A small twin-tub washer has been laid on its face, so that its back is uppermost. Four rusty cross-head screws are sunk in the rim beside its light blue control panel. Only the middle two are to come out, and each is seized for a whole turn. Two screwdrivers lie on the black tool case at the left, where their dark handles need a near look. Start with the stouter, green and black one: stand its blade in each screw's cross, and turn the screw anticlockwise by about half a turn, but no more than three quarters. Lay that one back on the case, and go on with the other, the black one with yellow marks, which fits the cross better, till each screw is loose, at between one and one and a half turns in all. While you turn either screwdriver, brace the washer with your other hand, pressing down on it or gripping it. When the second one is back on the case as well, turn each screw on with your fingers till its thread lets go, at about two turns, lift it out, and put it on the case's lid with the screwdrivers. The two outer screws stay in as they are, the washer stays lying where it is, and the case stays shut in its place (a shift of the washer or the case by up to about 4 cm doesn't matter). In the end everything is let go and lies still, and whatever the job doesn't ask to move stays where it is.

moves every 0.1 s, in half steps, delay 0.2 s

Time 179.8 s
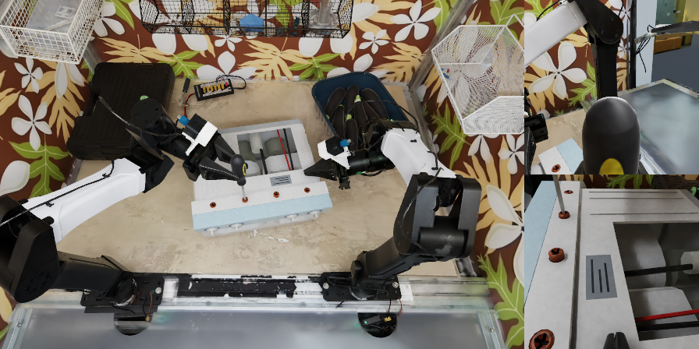C562 R527661340407537496495497600000 L491624319588500453453504412026

R511536487494496485500 L504514505489500505490
R511536487494496485500 L504514505491500504490
R511536487494496485500 L504514505489500505490
R509536486494496485500 L504514505489500505490
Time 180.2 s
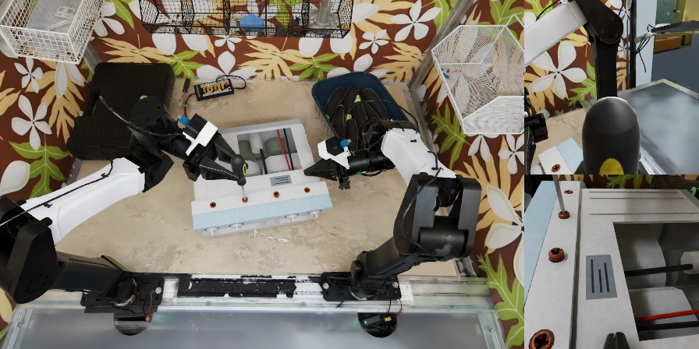C562 R527661340407537496495497600000 L491624319588500453453504412026

R509536486494496485500 L504516505489500505490
R511536487494496485500 L502518506490494507490
R509536486494496485500 L502518509489488505490
R509536486494496485500 L503518510489478505490
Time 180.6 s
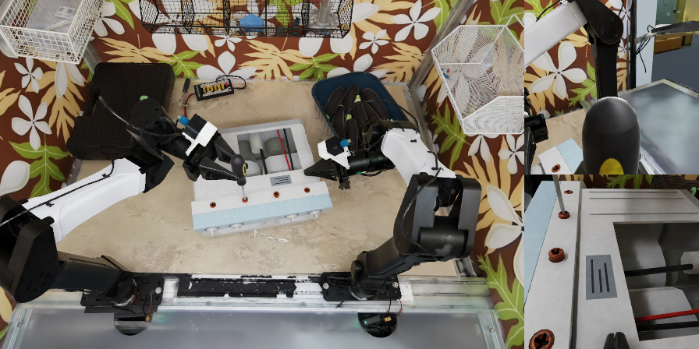C562 R527661340407537496495497600000 L491624319588500453453504412026

R511536487494496485500 L503518508489472505490
R511536487494496485500 L504518509489458505490
R511536487494496485500 L505518511489446505490
R509536486494496485500 L505518514489438505490
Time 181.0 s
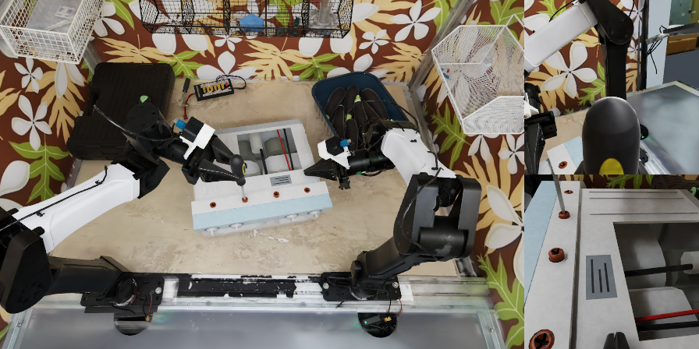C562 R527661340407537496495497600000 L491624319593499462463504407026

R509536486494496485500 L507516520488434507490
R511536487494496485500 L507516522486432508490
R511536487494496485500 L505518524485430506490
R509536486494496485500 L502518523485430506490
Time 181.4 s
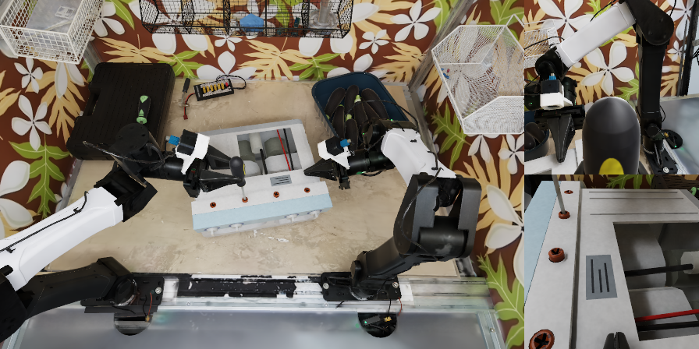C562 R527661340407537496495497600000 L491624319600498491491505401026

R509536486494496485500 L501518524486428505490
R509536486494496485500 L499518526486428505490
R511536487494496485500 L495518526485428503490
R511536487494496485500 L493518528487426502490
